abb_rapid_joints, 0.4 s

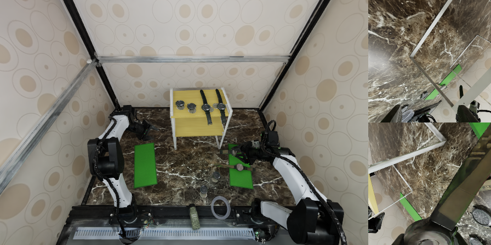R joints -5 65 46 -41 -38 54, 271 -225 162, 43 58 -69, -58 -41 -70, 44. L joints 5 106 86 -61 45 -39, 388 220 159, 17 -69 -71, 60 -50 63, 55. Camera -119 53 876, 64 0 -77, 0 -100 1
T_ROB_R: MoveAbsJ [-4.5,65.3,45.8,-41.0,-38.1,54.1], vmax, fine, tool0;
T_ROB_R: g_MoveTo 43.6;
T_ROB_L: MoveAbsJ [5.1,106.0,86.0,-61.1,44.7,-39.1], vmax, fine, tool0;
T_ROB_L: g_MoveTo 55.0;

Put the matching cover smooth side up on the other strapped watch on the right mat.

T_ROB_R: MoveAbsJ [-9.4,80.0,56.0,-50.1,-28.6,48.0], vmax, fine, tool0;
T_ROB_R: g_MoveTo 38.3;
T_ROB_L: MoveAbsJ [6.4,114.8,97.0,-61.0,30.8,-31.6], vmax, fine, tool0;
T_ROB_L: g_MoveTo 59.9;
